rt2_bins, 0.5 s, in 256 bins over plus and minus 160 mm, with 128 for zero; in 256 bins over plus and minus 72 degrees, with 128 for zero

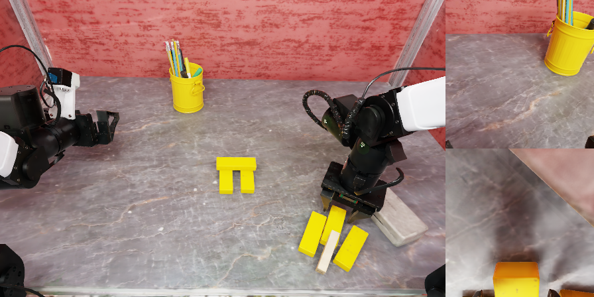R 207 -225 27, 1 1 -100, -49 -87 -2, 41. L 380 285 117, 93 -22 -30, -20 -97 11, 90. Camera -123 14 495, 73 -1 -68, 0 -100 2

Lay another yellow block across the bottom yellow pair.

0 128 128 125 128 128 128 137 128 128 128 128 128 128 0
